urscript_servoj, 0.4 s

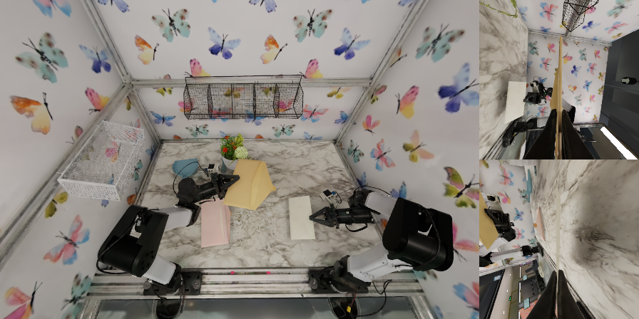R joints -25 95 45 -68 -56 -34, 209 -247 89, 13 87 -48, -5 -48 -88, 1. L joints -17 92 30 72 51 -105, 313 73 227, 36 -93 10, 7 13 99, 5. Camera -52 60 796, 63 0 -77, -1 -100 0
servoj([-0.4429, 1.6641, 0.7827, -1.1911, -0.9829, -0.5853]) # right
rq_move(253) # right
servoj([-0.2930, 1.6128, 0.5271, 1.2557, 0.8965, -1.8252]) # left
rq_move(241) # left

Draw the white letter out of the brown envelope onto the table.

servoj([-0.3870, 1.7856, 0.6584, -0.8737, -0.9510, -0.5044]) # right
rq_move(255) # right
rq_move(255) # left
